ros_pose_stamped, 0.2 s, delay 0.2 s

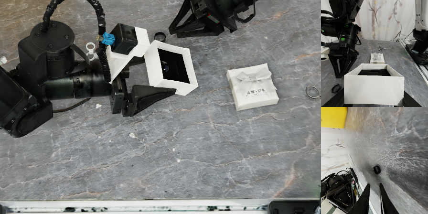R 348 -76 40, -14 77 -62, 9 -62 -78, 20. L 230 -46 89, 19 -96 -21, -98 -19 1, 68. Camera -113 -55 692, 42 2 -91, 0 -100 -2
right_pose: {position: {x: 0.3482, y: -0.0755, z: 0.0405}, orientation: {x: -0.898, y: -0.072, z: 0.042, w: 0.433}}
right_gripper: {position: 0.0197}
left_pose: {position: {x: 0.2297, y: -0.0456, z: 0.0887}, orientation: {x: 0.601, y: -0.493, z: 0.483, w: 0.401}}
left_gripper: {position: 0.0682}

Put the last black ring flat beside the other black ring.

right_pose: {position: {x: 0.3178, y: -0.0887, z: 0.1330}, orientation: {x: -0.902, y: -0.077, z: 0.042, w: 0.422}}
right_gripper: {position: 0.0210}
left_pose: {position: {x: 0.2297, y: -0.0456, z: 0.0887}, orientation: {x: 0.601, y: -0.494, z: 0.483, w: 0.402}}
left_gripper: {position: 0.0643}
